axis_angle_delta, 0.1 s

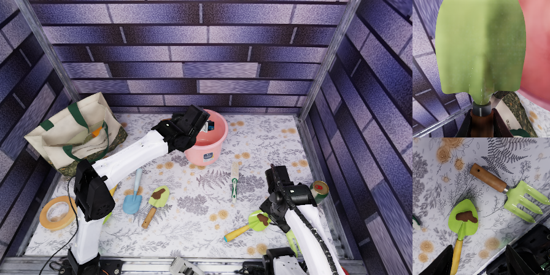R 145 -316 124, 18 -15 -97, -75 -67 -3, 60. L 459 26 257, 86 25 -45, -47 5 -88, 22. Camera -142 -85 881, 64 1 -77, 1 -100 0

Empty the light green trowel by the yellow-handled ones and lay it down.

right position: 0.0 0.0 0.0
left position: 0.2 -1.1 1.6; rotation: 0.83 -0.56 -0.03 13.4; gripper: 0.0
